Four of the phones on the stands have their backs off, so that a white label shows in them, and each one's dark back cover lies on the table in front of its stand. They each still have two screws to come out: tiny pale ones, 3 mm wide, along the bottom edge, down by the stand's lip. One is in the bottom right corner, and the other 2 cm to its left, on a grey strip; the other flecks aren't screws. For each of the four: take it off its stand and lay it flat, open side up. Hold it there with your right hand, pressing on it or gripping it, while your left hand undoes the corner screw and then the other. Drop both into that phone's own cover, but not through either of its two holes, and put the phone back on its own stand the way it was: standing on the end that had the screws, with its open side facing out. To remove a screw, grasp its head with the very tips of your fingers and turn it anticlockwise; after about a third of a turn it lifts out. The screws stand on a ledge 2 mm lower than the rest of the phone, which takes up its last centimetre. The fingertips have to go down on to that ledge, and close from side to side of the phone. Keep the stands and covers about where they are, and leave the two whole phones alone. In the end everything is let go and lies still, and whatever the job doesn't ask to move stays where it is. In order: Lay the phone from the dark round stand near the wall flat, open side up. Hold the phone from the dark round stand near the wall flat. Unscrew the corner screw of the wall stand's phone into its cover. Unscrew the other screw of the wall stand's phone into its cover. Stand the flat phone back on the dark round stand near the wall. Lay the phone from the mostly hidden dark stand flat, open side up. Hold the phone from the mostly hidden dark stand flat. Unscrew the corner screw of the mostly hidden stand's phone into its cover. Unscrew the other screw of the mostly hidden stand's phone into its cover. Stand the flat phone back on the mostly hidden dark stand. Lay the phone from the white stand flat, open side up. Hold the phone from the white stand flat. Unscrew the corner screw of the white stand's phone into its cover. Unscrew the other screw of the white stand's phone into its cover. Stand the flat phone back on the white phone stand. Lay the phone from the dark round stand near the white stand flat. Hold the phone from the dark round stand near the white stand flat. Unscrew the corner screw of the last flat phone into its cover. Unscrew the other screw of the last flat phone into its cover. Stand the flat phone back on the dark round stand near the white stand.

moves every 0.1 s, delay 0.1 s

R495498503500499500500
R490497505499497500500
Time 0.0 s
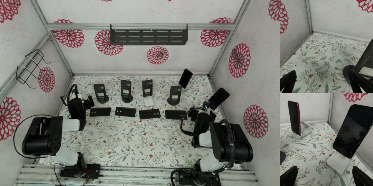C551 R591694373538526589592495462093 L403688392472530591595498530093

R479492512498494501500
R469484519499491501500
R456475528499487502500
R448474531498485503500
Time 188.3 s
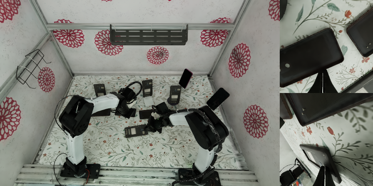C551 R502715349430571501569568474001 L476714373511598518584500446001

R505504497498501498500 L505501510505501497500
R505505497497501498500 L505501509504501497500
R505504497498501497500 L505501509505501497500
R505505497498501497500 L505501509504501497500
R505505497498501498500 L504500507503501497500
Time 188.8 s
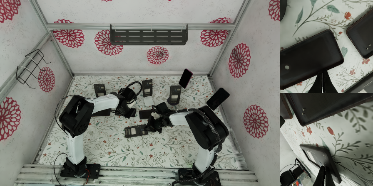C551 R502715349430571501569568474001 L476715374512597519584500446001

R505505497498501498500 L503498506503501498500
R505505497497501498500 L502498503
R505504497498501497500
R505505497497501497500
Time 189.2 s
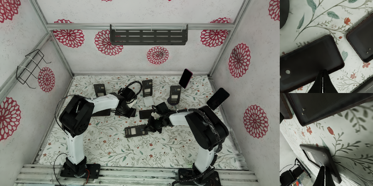C551 R502715349430571501569568474001 L477715375514597522584500445001

R505505497497501497500
R505504497498501498500 L500499499500500500514
R505504497498501498500 L500499499500500500509
R505505497497501497500 L500499499500500500506
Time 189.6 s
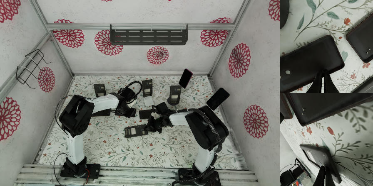C551 R502715349430571501569568474001 L477715375514597522583500445008

R505505497497501497500
R505504497498501498500
R505505497497501497500
R505505497497501497500
R505504497498501497500
R505504497498501497500
R505505497497501497500 L500493500
R505504497497501498500 L500488500
R505504497498501498500 L499481497500504501500
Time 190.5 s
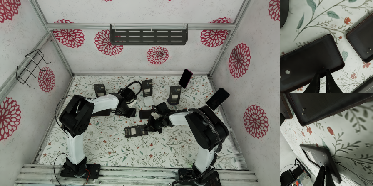C551 R502715349430571501569568474001 L477715375514597522583500445010

R505505497498501497500 L500473494500509502500
R505504497498501497500 L500473486499518504500
R505505497497501497500 L501477479499525506500
R505505497497501497500 L498486466496534509500
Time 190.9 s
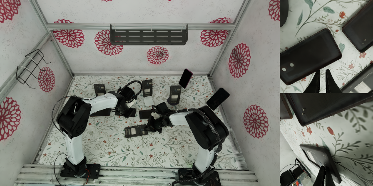C551 R502715349430571501569568474001 L475711372513597519578502438010

R505505497497501498500 L497494454494541511500
R505504497498501498500 L494499446492543513500
R505504497498501497500 L491502441491543514500
R505505497497501497500 L491502447491538513500
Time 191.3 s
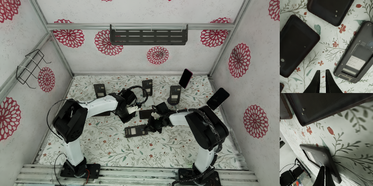C551 R502715349430571501569568474001 L475709360508599511550505413010

R505505497497501497500 L491502453492532512500
R505504497498501498500 L493506466495523509500
R505504497498501498500 L494510475496517507500
R505505497497501497500 L495512486498510505500
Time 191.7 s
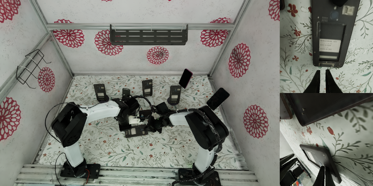C551 R502715349430571501569568474001 L475710348502600503522502402010

R505505497497501497500 L497512494500506503500
R505504497498501497500 L498511499501503502500
R505505497497501497500 L499510499
R505504497498501498500 L499507500
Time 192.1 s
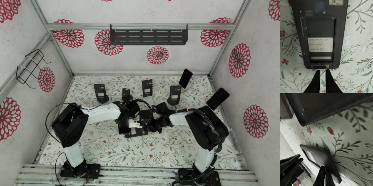C551 R502715349430571501569568474001 L474713344500600501514501401010

R505505497498501497500 L498506499
R505504497497501497500 L498505499499501503500
R505504497498501498500 L497505498499501503500
R505504497498501498500 L497505498499501503500
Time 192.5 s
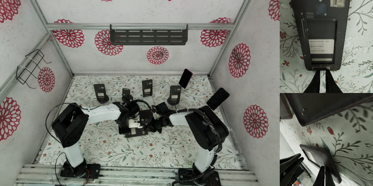C551 R502715349430571501569568474001 L474714345501600503514502401010

R505504497498501497500 L497505498499501503500
R505504497498501497500 L497505497498501503500
R505505497497501498500 L498504498
R505505497497501498500 L498502498
R505504497498501497500
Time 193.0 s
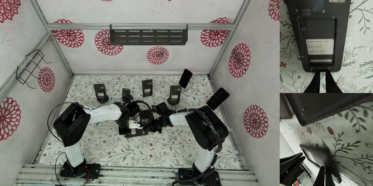C551 R502715349430571501569568474001 L473715344498600501513502401010

R505504497498501497500
R505505497497501498500
R505505497497501498500 L501498500
R505504497498501497500 L501498501
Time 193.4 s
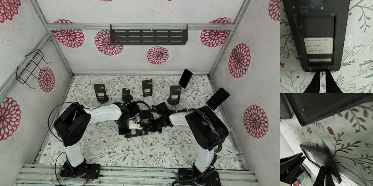C551 R502715349430571501569568474001 L473715344498600501513501401010

R505505497497501497500 L501498501
R505505497498501498500 L502498502
R505505497497501498500 L502498502
R505505497497501497500 L502498502
R505505497498501497500 L502499501
R505504497498501497500
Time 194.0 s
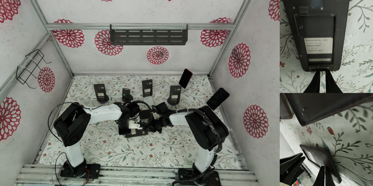C551 R502715349430571501569568474001 L473715344497600501513501401010

R505505497497501497500
R505505497497501497500
R505504497498501497500 L499500499
R505505497497501497500 L498501496498500501500
R505505497497501497500 L498503496
R505504497498501498500 L498504496
R505504497497501498500 L498504497
R505505497497501497500 L498505497498500502500
